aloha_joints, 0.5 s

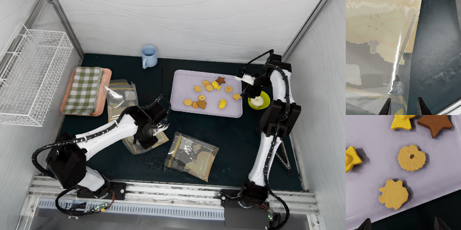R joints -11 142 133 -73 -24 -77, 516 -337 75, 21 38 -90, 92 -39 5, 61. L joints -44 87 64 -65 -2 7, 197 127 102, 5 0 -100, -77 -64 -3, 25. Camera -117 14 961, 47 1 -88, 6 -100 2
[-0.767, 1.526, 1.124, -1.132, -0.035, 0.124, 0.27, -0.200, 2.484, 2.329, -1.274, -0.419, -1.347, 0.66]

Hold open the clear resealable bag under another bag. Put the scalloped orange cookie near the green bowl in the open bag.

[-0.775, 1.562, 1.131, -1.150, -0.015, 0.159, 0.26, -0.190, 2.562, 2.456, -1.403, -0.410, -1.387, 0.59]
